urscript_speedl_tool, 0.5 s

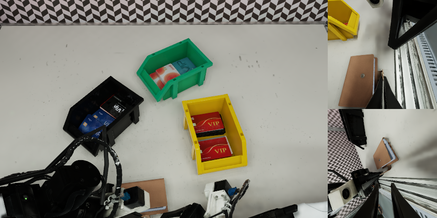R 11 637 181, -64 63 44, 51 78 -36, 23. L -60 673 199, 77 63 7, 9 0 -100, 2. Camera 715, 0 81 58, 100 0 0

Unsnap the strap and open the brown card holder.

speedl(in_tool([0.000, 0.001, 0.000, 0.00, 0.00, 0.00]), a=5) # right
rq_move(195) # right
speedl(in_tool([-0.001, 0.005, 0.001, -0.01, 0.00, 0.01]), a=5) # left
rq_move(255) # left
